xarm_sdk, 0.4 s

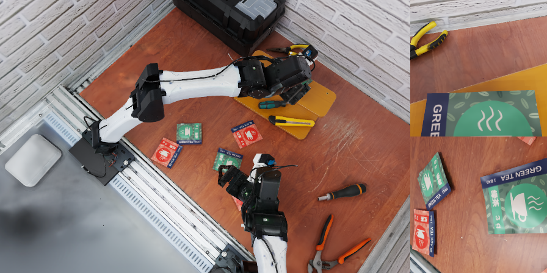R 186 -85 110, 20 65 -73, 21 -76 -62, 88. L 516 -37 196, 75 -13 -65, -17 -99 0, 76. Camera 32 -116 957, 22 20 -96, 66 -75 0
right.set_servo_cartesian([186.3, -84.8, 110.5, -139.8, -16.8, 1.7])
right.set_gripper_position(845)
left.set_servo_cartesian([516.0, -37.2, 195.6, 179.9, -49.3, -9.6])
left.set_gripper_position(732)

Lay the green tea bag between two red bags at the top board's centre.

right.set_servo_cartesian([186.5, -84.6, 110.7, -139.7, -16.9, 1.7])
right.set_gripper_position(850)
left.set_servo_cartesian([528.5, -30.6, 171.0, 181.0, -48.4, -6.6])
left.set_gripper_position(693)
